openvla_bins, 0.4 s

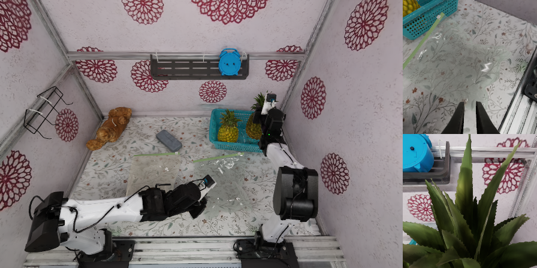R 281 -131 875, 5 -73 69, 100 4 -3, 40. L 16 240 724, 61 9 78, 58 63 -52, 15. Camera 883, 0 -64 -76

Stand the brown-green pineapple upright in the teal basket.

136 129 164 135 131 132 0 128 128 128 128 128 128 43
